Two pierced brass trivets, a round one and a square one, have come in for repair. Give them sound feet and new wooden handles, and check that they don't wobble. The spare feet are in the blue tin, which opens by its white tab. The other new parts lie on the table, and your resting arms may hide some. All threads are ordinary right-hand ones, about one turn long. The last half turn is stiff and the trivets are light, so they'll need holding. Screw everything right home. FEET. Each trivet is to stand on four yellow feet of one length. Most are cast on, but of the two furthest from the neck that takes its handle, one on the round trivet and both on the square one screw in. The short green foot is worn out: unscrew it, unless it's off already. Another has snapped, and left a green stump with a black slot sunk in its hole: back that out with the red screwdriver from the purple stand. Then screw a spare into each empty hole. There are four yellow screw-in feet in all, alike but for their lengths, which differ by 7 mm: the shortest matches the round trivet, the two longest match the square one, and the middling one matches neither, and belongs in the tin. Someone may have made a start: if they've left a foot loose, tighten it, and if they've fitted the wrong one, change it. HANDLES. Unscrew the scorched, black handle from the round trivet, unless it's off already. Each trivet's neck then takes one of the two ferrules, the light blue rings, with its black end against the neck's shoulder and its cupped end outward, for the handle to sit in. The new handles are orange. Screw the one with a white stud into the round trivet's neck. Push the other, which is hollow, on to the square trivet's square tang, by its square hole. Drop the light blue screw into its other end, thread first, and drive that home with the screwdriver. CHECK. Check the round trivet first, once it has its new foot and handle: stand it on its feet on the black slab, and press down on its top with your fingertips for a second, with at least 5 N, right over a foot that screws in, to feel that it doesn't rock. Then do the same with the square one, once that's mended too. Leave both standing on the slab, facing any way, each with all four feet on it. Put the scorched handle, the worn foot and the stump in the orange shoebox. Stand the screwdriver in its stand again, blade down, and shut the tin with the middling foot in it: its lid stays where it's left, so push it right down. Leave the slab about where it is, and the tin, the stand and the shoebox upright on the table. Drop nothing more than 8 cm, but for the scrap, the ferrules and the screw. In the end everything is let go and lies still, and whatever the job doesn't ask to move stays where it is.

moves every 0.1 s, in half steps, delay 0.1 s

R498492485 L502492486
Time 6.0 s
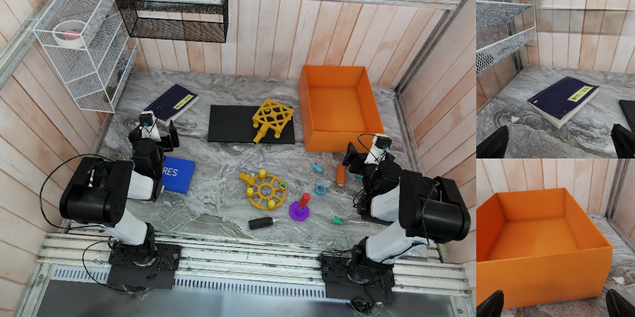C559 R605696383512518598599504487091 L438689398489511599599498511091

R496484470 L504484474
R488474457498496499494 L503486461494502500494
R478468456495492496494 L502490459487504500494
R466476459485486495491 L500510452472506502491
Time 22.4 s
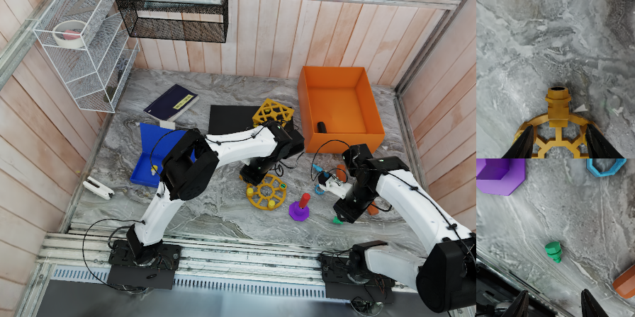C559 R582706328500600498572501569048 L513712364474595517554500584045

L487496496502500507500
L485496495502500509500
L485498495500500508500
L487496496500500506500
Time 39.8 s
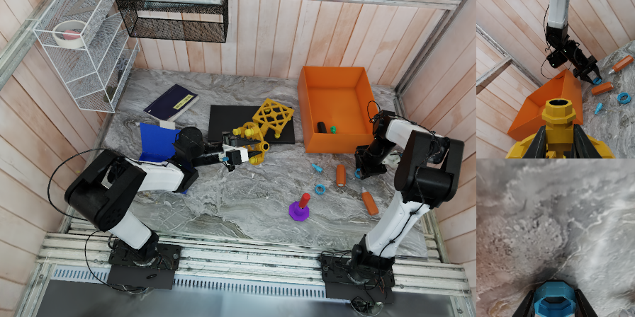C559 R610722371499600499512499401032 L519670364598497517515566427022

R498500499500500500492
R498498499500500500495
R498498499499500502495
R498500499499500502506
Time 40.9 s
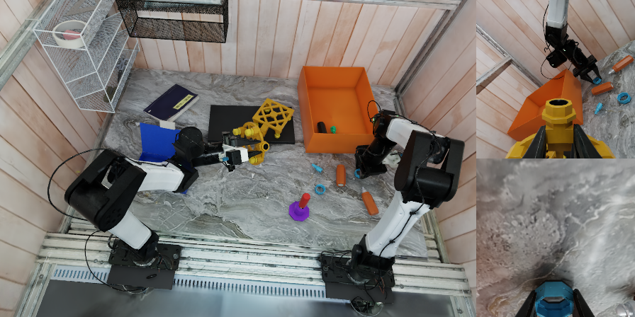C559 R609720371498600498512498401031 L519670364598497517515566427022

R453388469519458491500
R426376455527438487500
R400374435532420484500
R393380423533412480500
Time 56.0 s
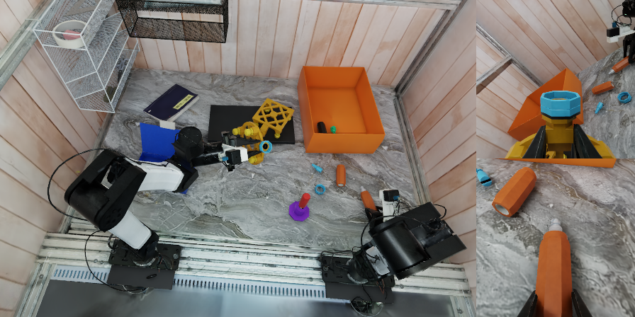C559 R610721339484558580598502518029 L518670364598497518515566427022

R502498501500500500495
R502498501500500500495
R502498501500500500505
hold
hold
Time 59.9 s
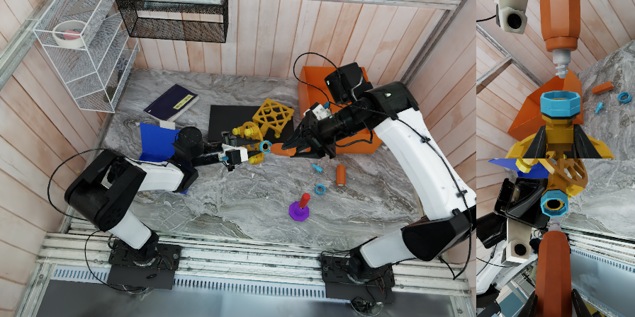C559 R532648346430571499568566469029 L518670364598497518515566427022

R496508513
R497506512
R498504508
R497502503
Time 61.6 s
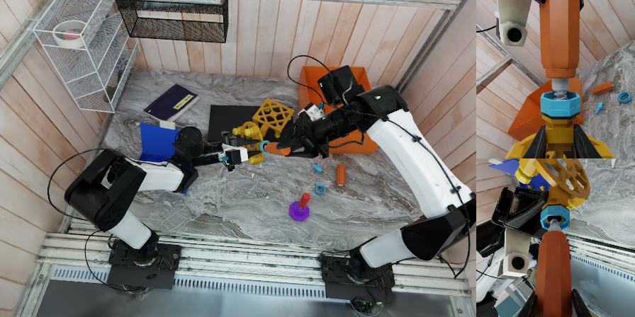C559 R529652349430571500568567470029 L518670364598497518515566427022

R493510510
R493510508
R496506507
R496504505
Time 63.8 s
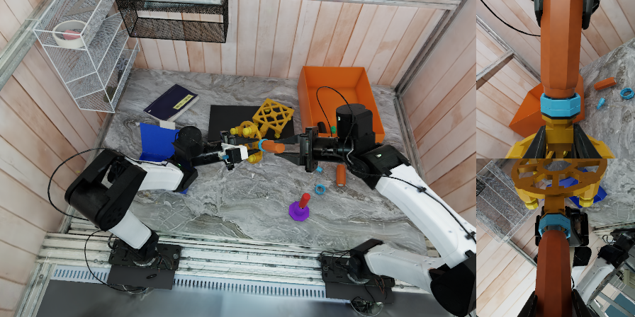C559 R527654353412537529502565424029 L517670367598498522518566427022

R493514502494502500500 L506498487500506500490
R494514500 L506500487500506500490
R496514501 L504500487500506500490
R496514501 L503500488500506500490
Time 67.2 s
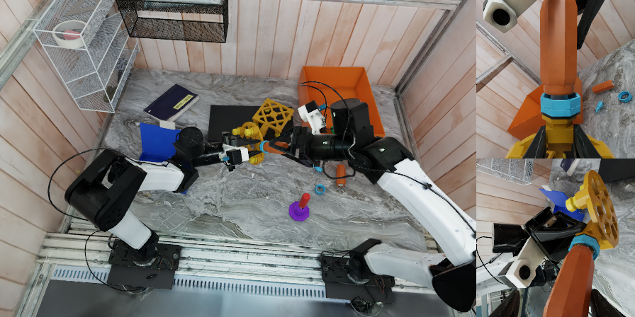C559 R526653352421551532560573531063 L518670365598498519516566427022

R509512513623432413500 L501496496
R508510515620430412500 L501496496
R510510515616428409500 L499496498
R511512514613424408500 L499496498
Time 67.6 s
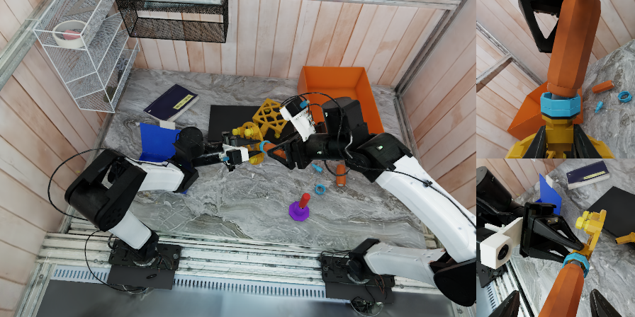C559 R526654352430560539556514581063 L518670365598498519515566427022

R511512512609422405500 L499496498
R511510512605420404500
R511510512602418403500
R511510514597416404500
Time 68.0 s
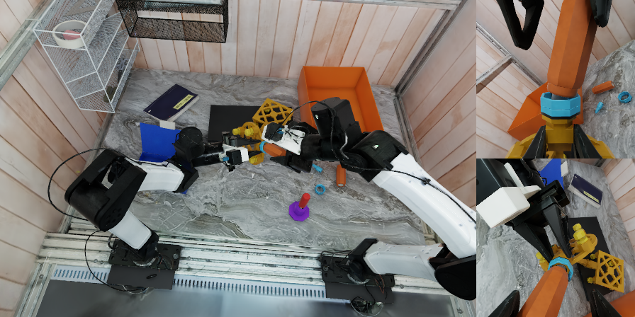C559 R526655353440566545511452587063 L518670364598497518515566427022

R511510514593416402500
R511508512580426411500
R512506510569436420500
R512502510551452440500
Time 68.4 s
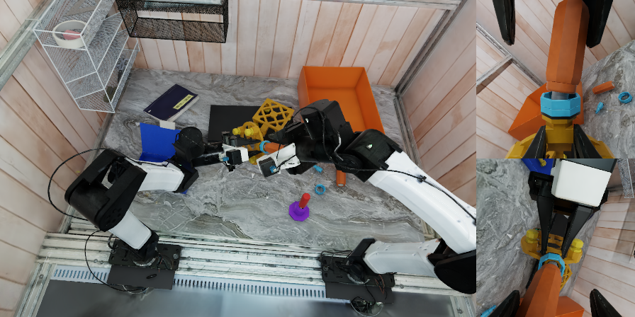C559 R526656353449570550455428553063 L518670364598497518515566427022

R510502509536466454500
R508502509521482471500
R505502506511492483500
R503502505505498491500
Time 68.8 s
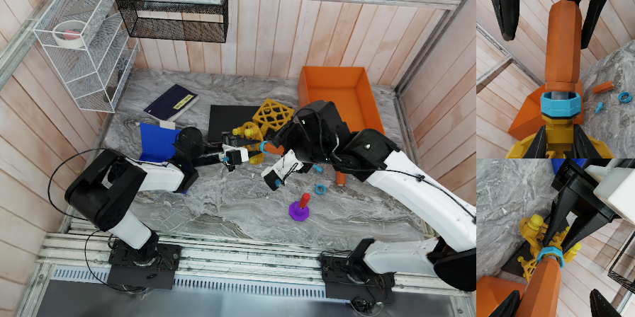C559 R527656354453571552436431534063 L518670364598497518515566427022

R501502502504500495500
hold
hold
hold
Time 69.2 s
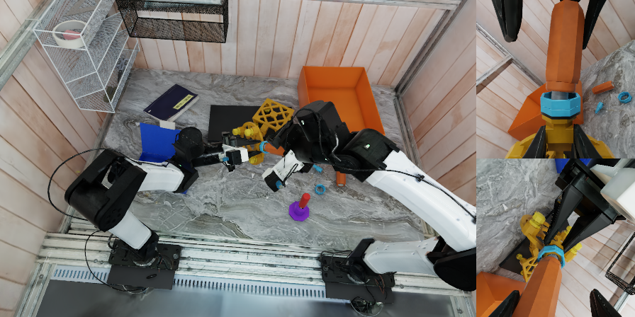C559 R527656354453571553434432533063 L518670364598497518515566427022

hold
hold
hold
hold
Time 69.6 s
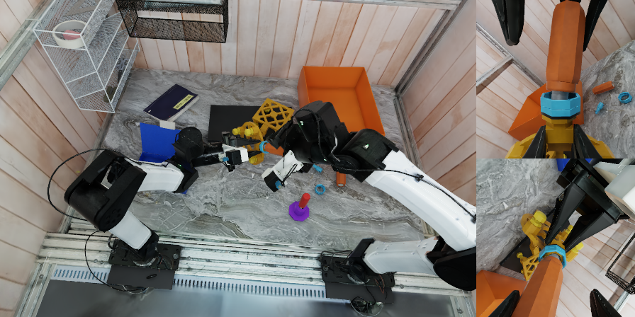C559 R528657354454571554434433533063 L518670364598497518515567427022

hold
R502498499492506512500
R505498497486512525500
R510496493478524548500
R514496487470532568500
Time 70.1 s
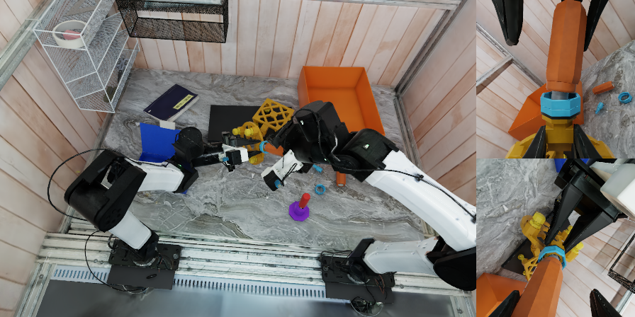C559 R528657354452570553440430539063 L518670364598497518515567427022

R515492486467534578500
R506484487465534584500
R496484493475522564500
R493490494484510541500
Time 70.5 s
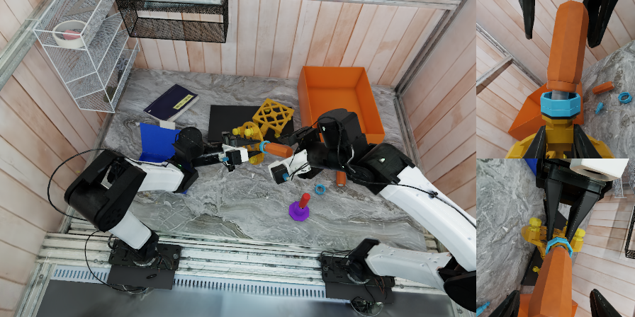C559 R532658352441561553474424559063 L518670364598497518515567427022

R490492499493502525500
R493500502495500515500
R493506502499500512500
R493508504499500510500
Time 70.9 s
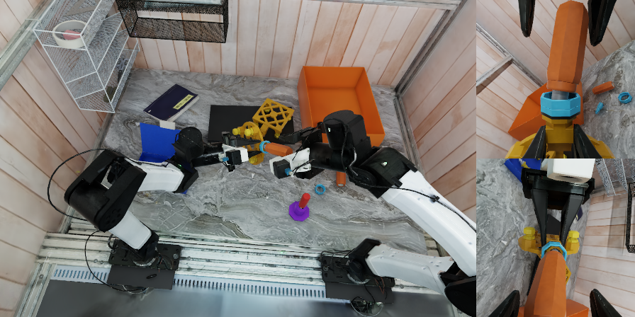C559 R531657352437558552481424562063 L518670364598497518515567427022

R495508503500500508494
R496502501500500506494
R498502501500498506489
R498502499498498506489
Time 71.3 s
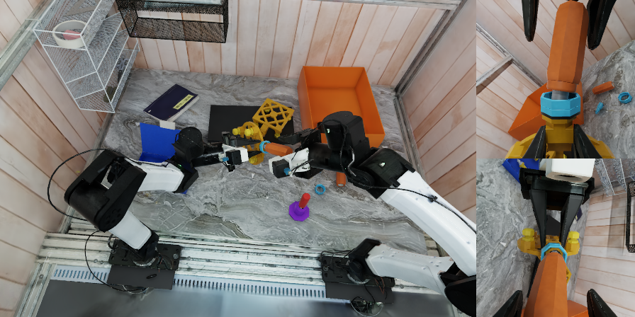C559 R531657353437557553482423562054 L518670364598497518515567427022

R498502499498500506489
R498504499498500506489
R500504500499500504489
R500502500499500504489
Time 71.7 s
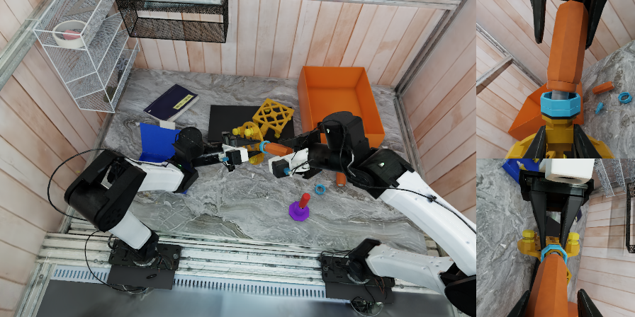C559 R530658353436557552483424563037 L518670364598497518515567427022

R500496500501500502489
R500496500501500502489
R500496500502500501489
R500496500502500501494
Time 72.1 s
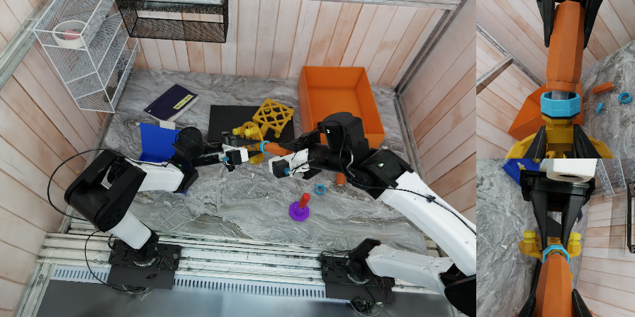C559 R530658353436557552483424563029 L518670364598497518515566427022

R500496500502500501494
R493498504516490475494
R483500508529480452504
R480502513537470430500
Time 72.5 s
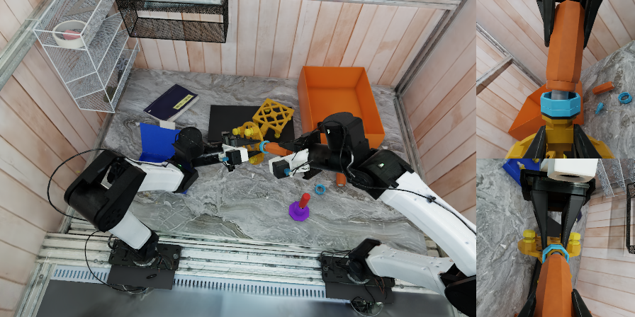C559 R530658353438558553477422558029 L518669364598497519516566427022

R477506516541464416500
R480510513541456416500 L503502497
R483514509543448419500 L506500493
R488514507505492470500 L507496490502506499490
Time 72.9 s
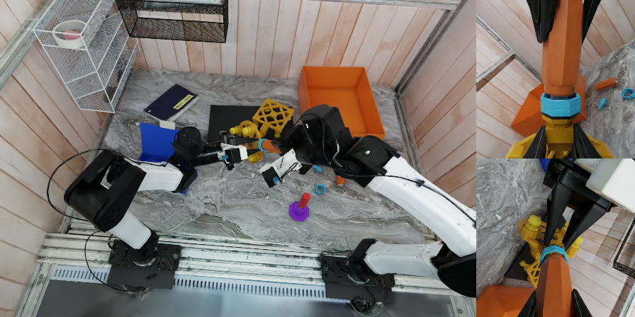C559 R527658355452568555440428536029 L517671366598498522518565427022

R491512503472540519500 L508494488504508499490
R493512504444580556500 L508492488505508497490
R493512504430602575500 L507492490505508497490
R493510504423612586500 L505490489505508497490
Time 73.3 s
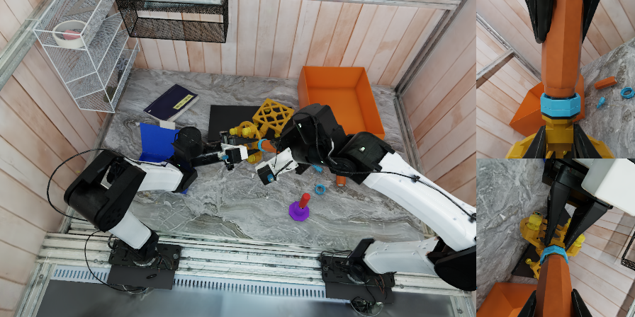C559 R527658355454570555464429560029 L517671366598499522517565426022

R492510506419618591500 L505490491505506497490
R492508506416622594500 L505488491505506497490
R491508508415624596500 L504488493505506497490
R491508508415626596500 L504488493505504497490
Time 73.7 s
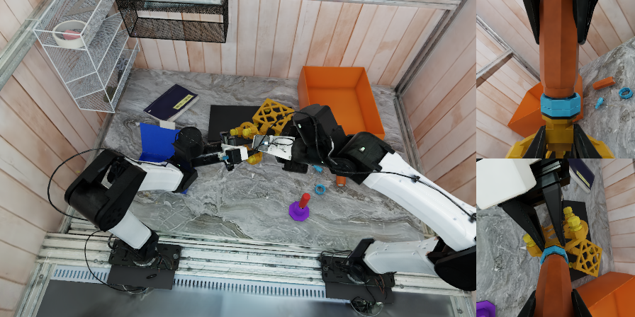C559 R527658355454571554534458584028 L517671366598499521516565426022

R491508510415626596500 L504488495505504497490
R491506510415628598500 L503488497505502497490
R489508509415628598500 L503488497505502497490
R489508509417628599500 L503488497505502497490
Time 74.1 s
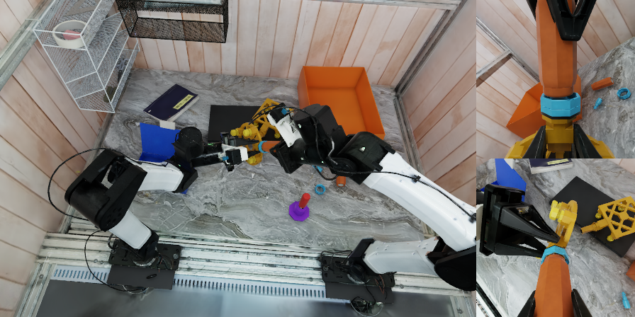C559 R527658354454571553585517551028 L518671365598499520516565426022

R488508511417626597500 L502488499505502497490
R490508512417626597500 L501488498505502497490
R490508512417626597500 L502488499
R490508512417626597500 L502488499
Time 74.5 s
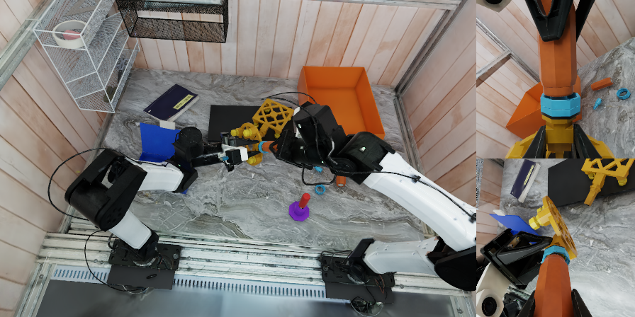C559 R527658355454571553575563481028 L518671365598499520515565425022

R490508512417626597500 L502488501
R490508512440592568500 L500490500
R490510512463558541500 L500490500
R490510512482530520500 L500492500
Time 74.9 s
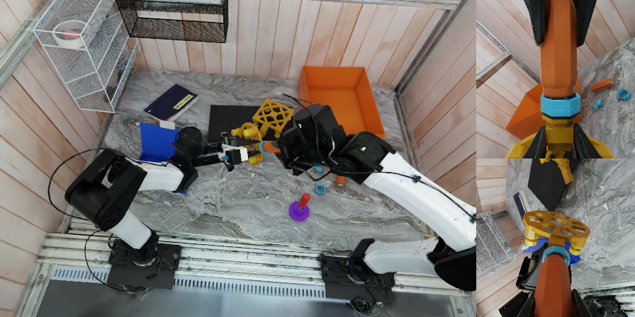C559 R527658355453570554526569433028 L518671365598499519515565426022

R490512512490516507500 L500492500
R490512512496508501500 L500494500
R488514511 L500494500
R488514511 L500496500
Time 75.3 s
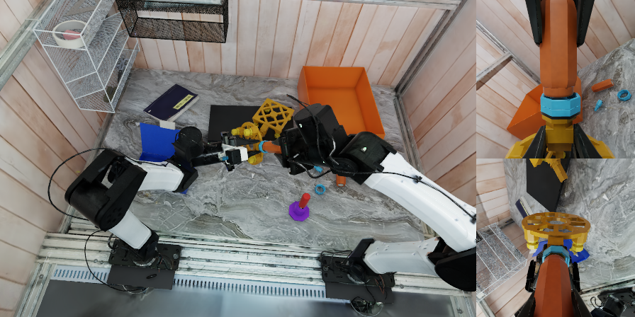C559 R527657355453570554518568429028 L518671365598498519515566426022

R488514511 L500496500
R488514511 L500496500
R488514511 L500496500
R488514511500500494500 L500496500
R488514511500500494500
R488514511500500494500
R488514511500500494500
R488516511500500494500
R489516509525466466500
R487516509548434437500
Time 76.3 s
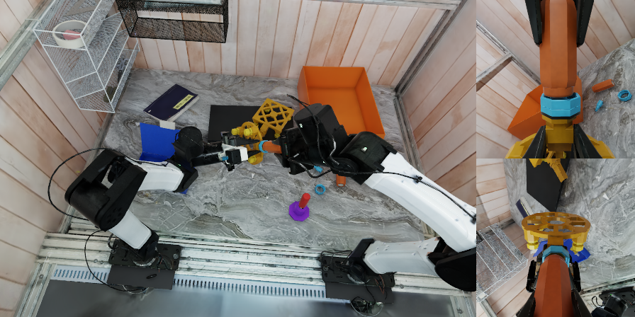C559 R527657355453570554520568430028 L518670365598498519516566426022

R487516509569404414500
R489518509579390400500
R488520511584382393500
R490524512587378390500 L500506500
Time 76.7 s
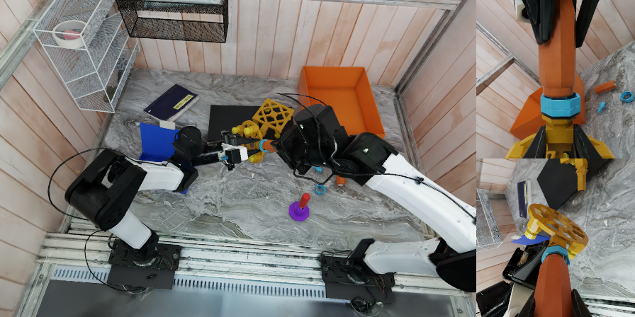C559 R527656354453569555569567475028 L518669365598497519516567428022

R490526514587374388500 L498508499
R491526516589372389500 L498508499
R491526518587370388500 L498508499
R490524520590368387500 L498508499
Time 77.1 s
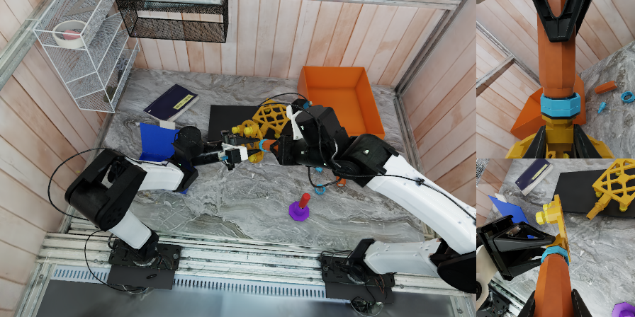C559 R527656354453569556587526542028 L518669365598497519516567428022

R490524520590366387500 L500508500
R487524521590364385500 L500508500
R487522523590362385500 L498508499
R485520523591360383500 L498508499
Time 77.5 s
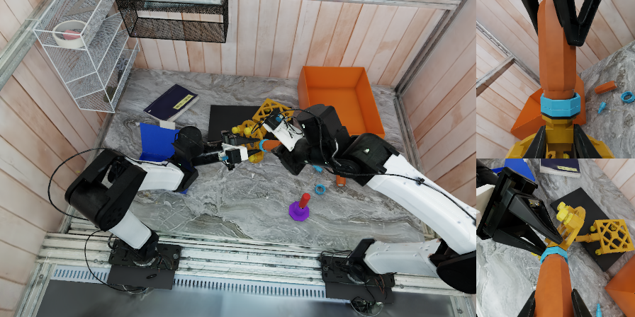C559 R527657354452569554547468582028 L518669365598497519516567428022

R483518524593360382500 L498506499
R483514524593358382500
R481514522594356380500
R479516521594354380500
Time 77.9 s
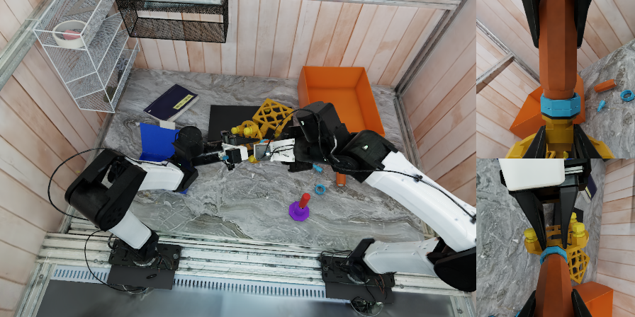C559 R527657355453570553476432569028 L518670366598498520516566427022

R482518520548422435500 L499502496
R482520518505490489500 L501502496
R485522516466548536500 L501502496
R485522516443584565500 L501502496
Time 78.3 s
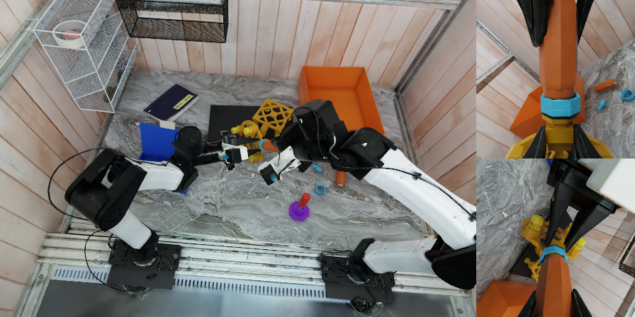C559 R527657355454571553451430552028 L518670366598498520516566427022

R485524514430604582500 L499502496
R485524514423614590500 L499502496
R484524512420620595500 L501500496
R484524512419624597500 L501500496
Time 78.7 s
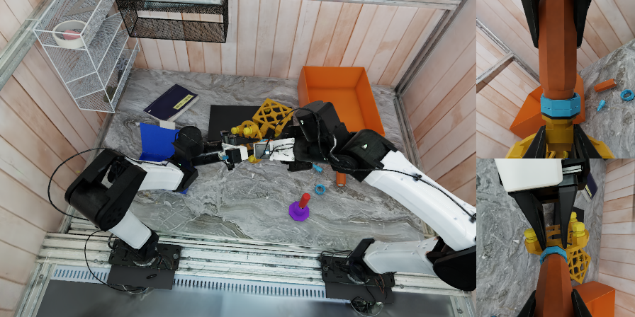C559 R527657355453570553514446583028 L518670366598498520516566427022

R484524512419626599500 L501500496
R484522512417626597500 L501500496
R482522511417626597500 L501500496
R482520511417626597500
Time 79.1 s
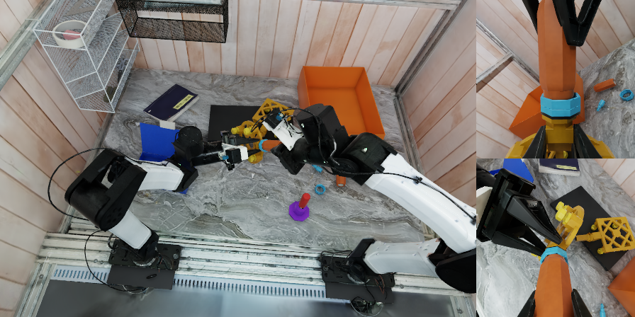C559 R527658355453569554575500566028 L518670366598498520516566427022

R481520513417626597500
R481520513417626597500
R479518515417626597500
R479516515418626595500
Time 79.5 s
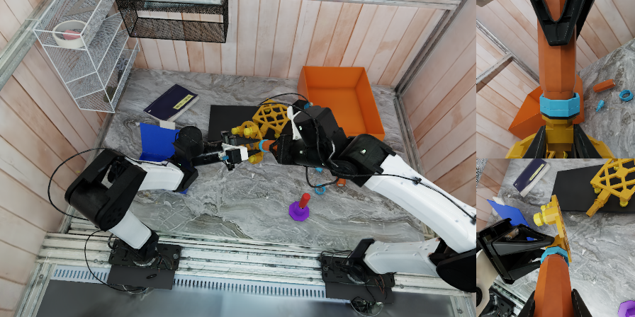C559 R526658355454569556584554503028 L518670365598498519516566427022

R479516515418624595500
R478514517418624595500
R481514515440590568500
R481514515463556539500
